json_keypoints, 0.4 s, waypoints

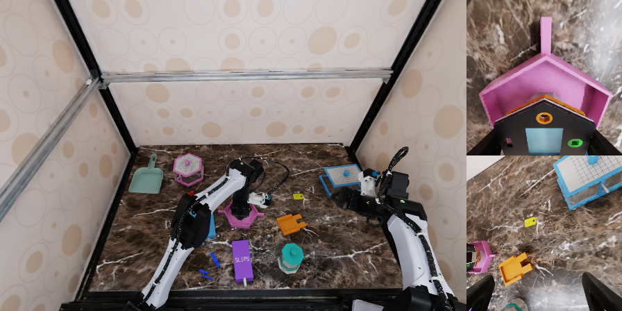R 329 -336 198, 60 23 -76, -13 -92 -38, 93. L 382 23 45, -1 2 -100, -100 6 1, 80. Camera -109 38 907, 67 2 -74, 2 -100 -1
{"right": {"points": [256.4, -364.0, 289.7, 335.9, -284.7, 219.3, 321.3, -387.9, 176.6]}, "left": {"points": [382.2, 20.4, 165.4, 331.8, 26.2, 45.7, 431.3, 19.8, 45.1]}}

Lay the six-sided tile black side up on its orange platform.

{"right": {"points": [256.5, -363.8, 289.8, 336.1, -284.0, 219.5, 321.2, -388.5, 176.4]}, "left": {"points": [381.9, 21.4, 168.6, 353.7, 25.1, 48.5, 411.4, 21.2, 48.8]}}
